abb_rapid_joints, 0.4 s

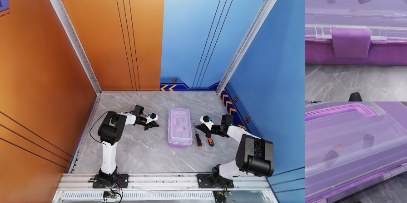R joints -18 87 41 -26 -61 -69, 304 -250 109, 43 78 -45, 88 -48 1, 0. L joints -20 120 66 -6 66 56, 342 24 61, -11 -93 -36, -99 11 3, 0. Camera -126 57 880, 65 0 -76, 0 -100 0
T_ROB_R: MoveAbsJ [-18.2,86.9,41.5,-25.8,-61.2,-68.5], vmax, fine, tool0;
T_ROB_R: g_MoveTo 0.0;
T_ROB_L: MoveAbsJ [-19.6,120.3,66.1,-5.6,66.4,56.1], vmax, fine, tool0;
T_ROB_L: g_MoveTo 0.0;

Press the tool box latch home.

T_ROB_R: MoveAbsJ [-18.2,87.4,41.5,-25.8,-61.8,-68.5], vmax, fine, tool0;
T_ROB_R: g_MoveTo 0.5;
T_ROB_L: MoveAbsJ [-19.6,118.0,66.0,-5.5,66.5,55.1], vmax, fine, tool0;
T_ROB_L: g_MoveTo 0.3;
